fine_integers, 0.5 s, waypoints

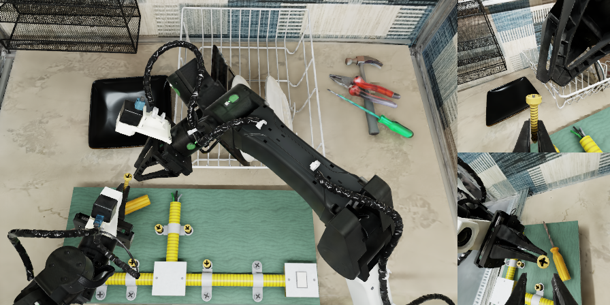R 284 127 224, -33 80 -51, 90 11 -41, 27. L 255 168 182, 94 -30 -13, -32 -93 -18, 7. Camera 14 -6 881, 42 -3 -91, -3 -100 2
28409,12750,22425,-15873,-14232,-4049,2703,25457,16755,18218,22280,-5674,20189,667

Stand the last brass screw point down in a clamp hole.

28142,14637,21032,-15769,-14132,-3921,2720,25457,16755,18218,22280,-5674,20189,0
